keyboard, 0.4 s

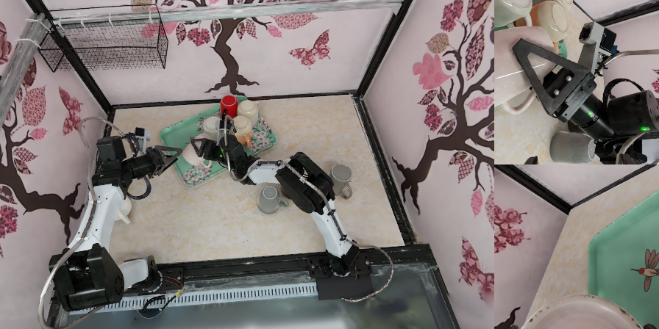R -183 825 558, -77 23 60, 52 77 36, 72. L -238 721 443, 74 38 56, 49 -87 -6, 45. Camera 956, -2 87 49, 100 2 0

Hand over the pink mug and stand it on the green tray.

R> d29 r12 s7 k10 e4 j12 x41 L> d10 f4 w7 k1 q3 l12
